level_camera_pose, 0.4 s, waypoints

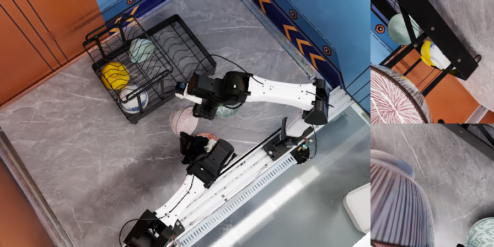R 39 1201 405, -38 93 4, 33 9 94, 39. L -12 1250 326, -47 45 76, -35 69 -63, 6. Camera 1426, 0 96 28, 100 0 0
R510800351462593504533509594039 L497813331453545576465569437006

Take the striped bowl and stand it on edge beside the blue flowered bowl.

R507806352463593502532510594040 L497813331453545576465569437000
